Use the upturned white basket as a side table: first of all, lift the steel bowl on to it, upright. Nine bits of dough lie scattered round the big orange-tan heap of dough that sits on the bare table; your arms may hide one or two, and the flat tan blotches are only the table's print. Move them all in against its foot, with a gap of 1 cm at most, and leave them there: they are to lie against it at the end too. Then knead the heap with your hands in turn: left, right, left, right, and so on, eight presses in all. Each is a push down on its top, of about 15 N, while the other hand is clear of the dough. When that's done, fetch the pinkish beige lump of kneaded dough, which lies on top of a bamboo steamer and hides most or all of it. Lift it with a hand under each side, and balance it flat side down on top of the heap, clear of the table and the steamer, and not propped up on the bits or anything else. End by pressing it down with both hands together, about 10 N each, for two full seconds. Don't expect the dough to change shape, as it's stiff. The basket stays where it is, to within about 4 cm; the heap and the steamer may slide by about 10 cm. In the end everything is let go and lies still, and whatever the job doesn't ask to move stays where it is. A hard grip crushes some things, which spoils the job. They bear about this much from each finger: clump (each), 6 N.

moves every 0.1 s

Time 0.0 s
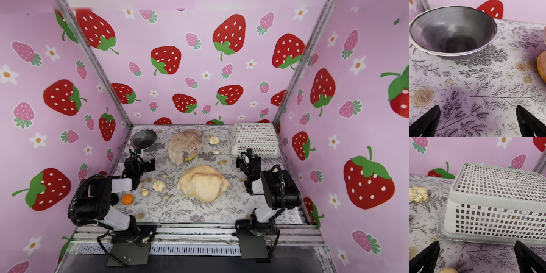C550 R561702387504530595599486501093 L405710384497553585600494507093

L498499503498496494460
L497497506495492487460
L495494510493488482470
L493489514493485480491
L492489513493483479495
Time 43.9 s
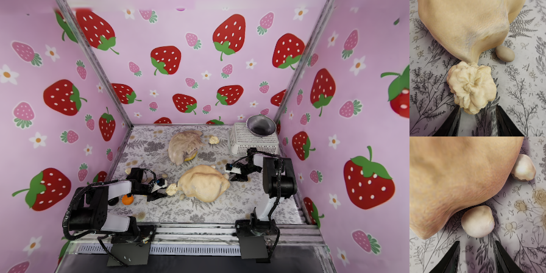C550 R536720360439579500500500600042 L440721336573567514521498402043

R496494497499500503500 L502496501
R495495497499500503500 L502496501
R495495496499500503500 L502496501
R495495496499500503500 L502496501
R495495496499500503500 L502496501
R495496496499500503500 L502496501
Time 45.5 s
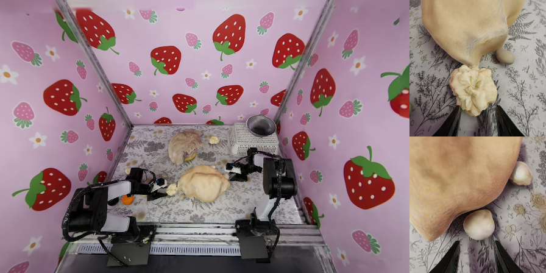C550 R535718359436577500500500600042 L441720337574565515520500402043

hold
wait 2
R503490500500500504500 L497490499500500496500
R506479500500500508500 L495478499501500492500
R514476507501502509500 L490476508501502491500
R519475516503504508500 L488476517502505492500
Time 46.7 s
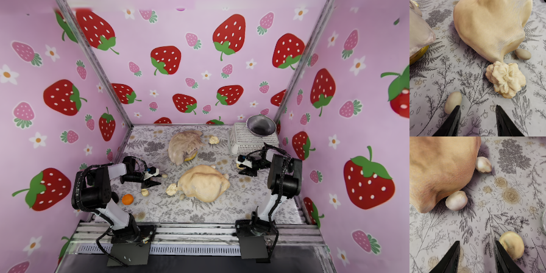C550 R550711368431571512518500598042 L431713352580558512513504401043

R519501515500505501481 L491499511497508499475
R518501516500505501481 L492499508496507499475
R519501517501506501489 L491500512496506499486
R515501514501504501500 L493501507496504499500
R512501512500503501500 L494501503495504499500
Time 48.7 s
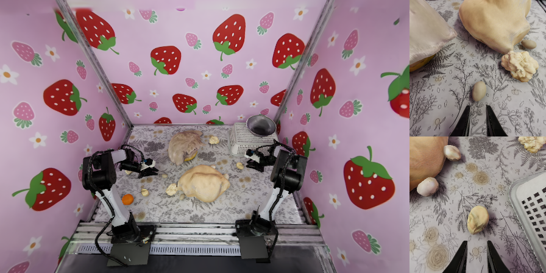C550 R562711376433571521530500595024 L425713363582557500500501400019

hold
hold
hold
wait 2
R501514499498500495500 L499509503502499505500
R503528499497500489500 L499518505504498511500
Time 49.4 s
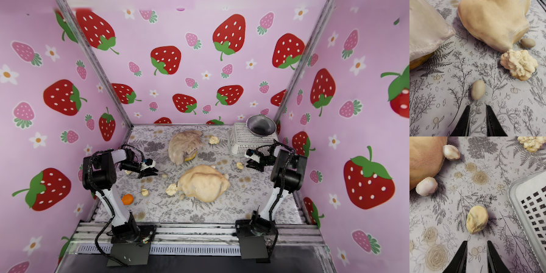C550 R562712377433571522531500595024 L424714363581559500500501400019

R503534499496500487500 L500526504504498513500
R502536496495500486500 L501528502502498512500
R501531497496500488500 L502518505504499511500
R501526497497500489500 L501511507505498509500
R498521499497501491500 L507507507505498506500
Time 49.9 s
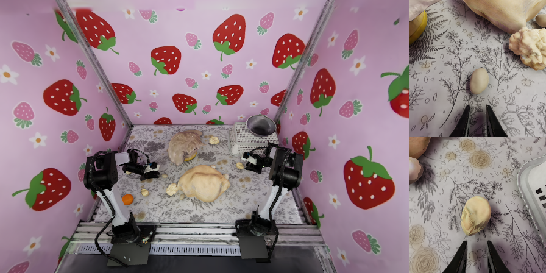C550 R562721377441578519531500595024 L424723363573568501501501400019

R494517500497501493500 L512503506505498504500
R490511502497499494500 L518497508506497501500
R487506504497498494500 L521493508506496499500
R481506503498491493500 L522493507506495499500
R474506502499485492500 L522493506507494499500
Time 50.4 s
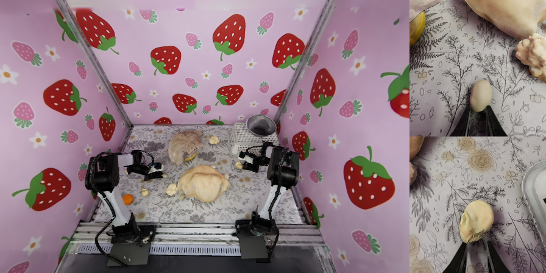C550 R557722379444581515528501596024 L430724363572569504504502400019

R470507499499480492500 L522493506507494499500
R471507497498478491500 L522494507507494499500
R472505495499477491500 L524494508508495500500
R471504492499476491500 L526495507508496501500
R472504489499476491500 L531497508508500501500
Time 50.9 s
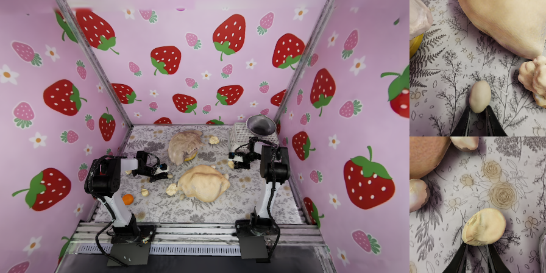C550 R543723380447585500502501600024 L438724362572569509507505400019

R473504487499475490500 L535500510507503501500
R475505485500476490500 L537501505506509500500
R476505484500477491500 L538501499505513499500
R479499484502480492500 L535501498505515498500
R482493485504482492500 L533500497505516498500
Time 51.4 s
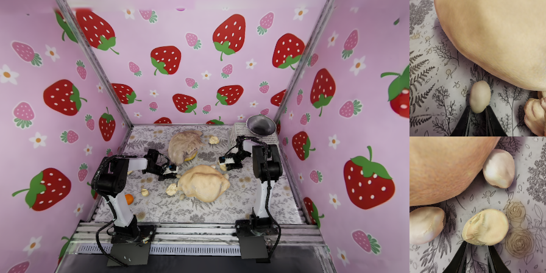C550 R531723376454588488475501597024 L452724362573568502493510401019

R486495484504485493500 L528500497504515498500
R489496484503488494500 L524501497504514499500
R494496489503492495500 L517500499504509499500
R498496492503496496500 L513500501504504499500
R500493496503497498519 L511497501504503498512
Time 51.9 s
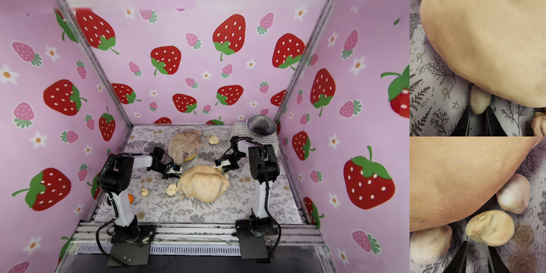C550 R526723373458589484466500594028 L457724363573569496483512402021

R501490498503497500519 L509494501504503498512
R501492496501497501511 L508488499504504496507
R501494494499497502500 L506483498504504495500
R500495494498497502500 L505483500504503495500
R502492496499497502500 L502483500503502494500
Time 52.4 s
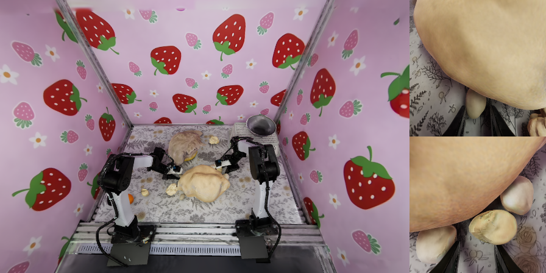C550 R526722372457588482465502594042 L457724361573569493480512403030

R505491498499498503500 L500484501502502494500
R506491499499499503500 L498484501501501494500
R507491499499499503500 L498485502500501494500
R505491499499498503500 L498487501500501494500
R503494499500498501500 L500488504502501494500
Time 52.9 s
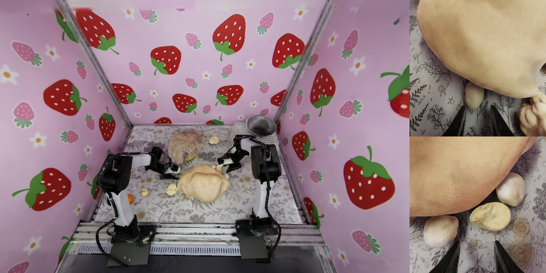C550 R529719373454587482466501594042 L454722361573567491480509402030

R502498500501498500500 L502491505503500496500
L504492505503500496500
L505493505503501496500
L506493505503501496500
L506493505503500496500
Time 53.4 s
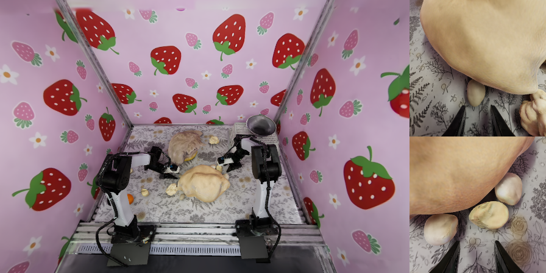C550 R529719373453587482466501594042 L454721362573567492480510402030

L505493504503500496500
L505494504503500496500
L505494502502500496500
L504495502502500497500
L503496501
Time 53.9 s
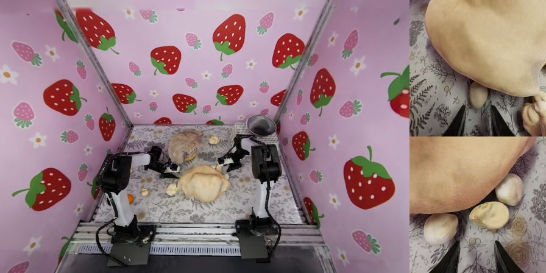C550 R529719373453587482465500594042 L455721362575565492480511403030

L502497501
L501498500
hold
hold
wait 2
R504487501498500504500 L496486500499501495500
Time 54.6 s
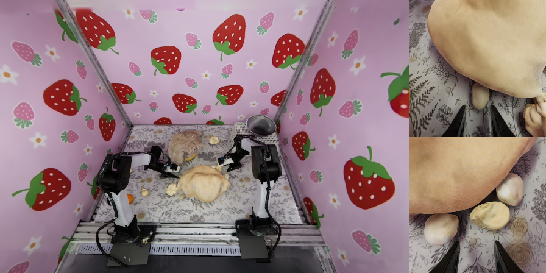C550 R529719373453587482465501594042 L455720363576565493480512403030

R506474503497500509500 L493473500498501490500
R504461508497502510540 L480472501499499494500
R498453512498503510540 L468475504500496499500
R491452513498504508531 L460484503501494505500
R487452514498505507510 L456491502500494509500
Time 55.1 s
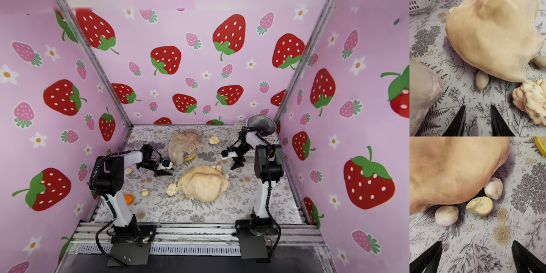C550 R532706378448584483468499595089 L445713364579561497488511401030

R484459522497509507505 L454497501500494513500
R482467529497513506500 L451501501499494516500
R479479535496516506500 L450501501499494517500
R478488538495518507500 L449501502499493517500
R477493542496519507500 L448501501498493518500
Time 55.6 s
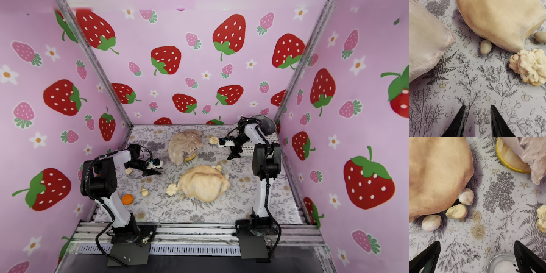C550 R528697390444582490482499598091 L428712365570571506499509400030

R477494546497520507500 L448501501498493518500
R477494550499520507500 L447501501497494518500
R477493553501520507500 L447501500497494518500
R477493553502520508500 L446501499496494518500
R477493554502520508500 L446501498495494518500
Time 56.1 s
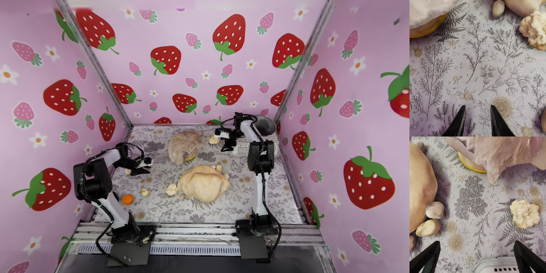C550 R522697405441581501505502600091 L410712367557581512510508401030

R477494554503520508500 L446501498494494518500
R476495555503519508500 L446501498494494517500
R477499554503519507500 L446503496492494517500
R478503554504519507500 L446506495491493516500
R482513548504517506500 L447508495490493516500
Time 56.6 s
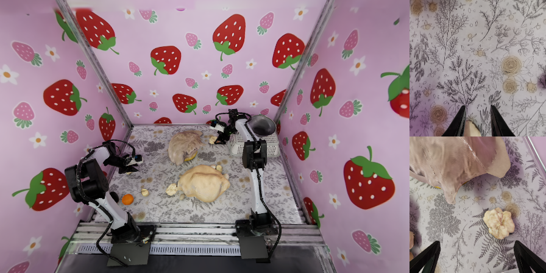C550 R515700421439578514526503597091 L391709369540590517520510402030

R485521544505515505500 L447510494489493515500
R490514535506510503500 L462510493490496512500
R492515531507508503500 L464509493490496511500
R492514527507506503500 L466509492489496510500
R492515526507505503500 L464508494490496510500
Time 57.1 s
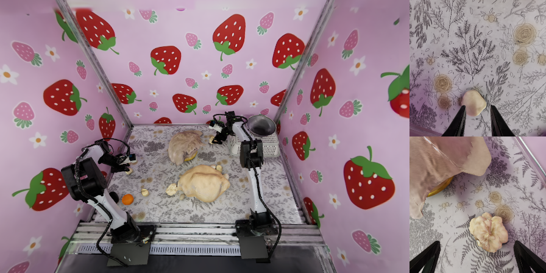C550 R513709429439577520536504593091 L378709369529595515526507404030

R493515520506504502500 L471508493491497508500
R494511515505503501500 L476508492491497507500
R494503512505502501500 L479508492491497507500
R494498513506501502500 L478508493492497507500
R495497513506501502500 L478508493492497506500
